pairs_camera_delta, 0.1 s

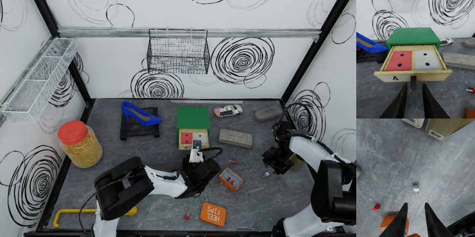R 395 212 860, 6 60 79, 59 62 -52, 34. L 69 146 861, 3 -47 88, 100 4 0, 30. Camera 861, 1 -64 -76

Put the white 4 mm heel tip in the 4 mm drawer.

R: position x=+0 y=+0 z=+0 rotation rx=+0.0 ry=-0.1 rz=+0.0 grip=+1 | L: position x=-1 y=-7 z=-2 rotation rx=+1.3 ry=-0.1 rz=-1.2 grip=+1
